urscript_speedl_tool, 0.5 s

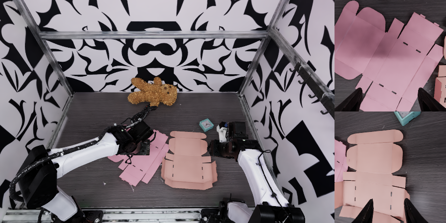R 219 743 380, -26 87 42, 96 29 -1, 45. L -130 757 392, 0 91 40, 100 0 0, 82. Camera 878, 1 78 63, 100 -1 0

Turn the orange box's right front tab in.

speedl(in_tool([-0.012, -0.005, -0.007, 0.04, -0.06, 0.02]), a=5) # right
rq_move(133) # right
speedl(in_tool([-0.012, 0.023, -0.006, 0.01, -0.07, 0.01]), a=5) # left
rq_move(39) # left
